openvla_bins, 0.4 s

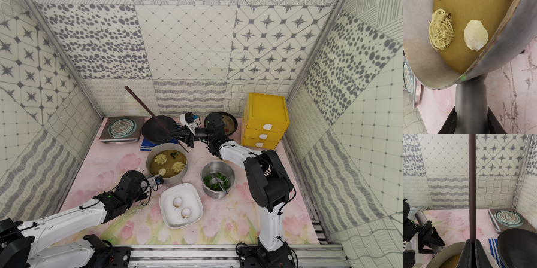R -119 1 708, -100 -1 0, 1 -77 64, 6. L -267 216 780, 1 -11 99, 34 93 10, 30. Camera 800, 1 -63 -78

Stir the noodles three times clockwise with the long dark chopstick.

111 142 146 129 127 128 9 128 128 128 128 128 128 0
